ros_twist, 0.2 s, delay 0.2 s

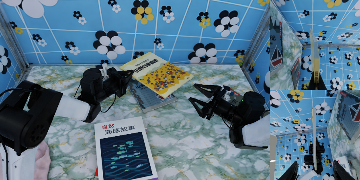R 392 -209 169, 67 75 -1, -11 9 -99, 62. L 491 19 178, 71 -71 -3, 3 -1 100, 4. Camera -101 12 716, 68 -1 -73, -1 -100 0

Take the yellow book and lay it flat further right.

right_twist: {linear: {x: 0.096, y: 0.071, z: 0.002}, angular: {x: 0.00, y: -0.02, z: 0.03}}
right_gripper: {position: 0.062}
left_twist: {linear: {x: 0.000, y: 0.000, z: 0.000}, angular: {x: 0.00, y: 0.00, z: 0.00}}
left_gripper: {position: 0.000}
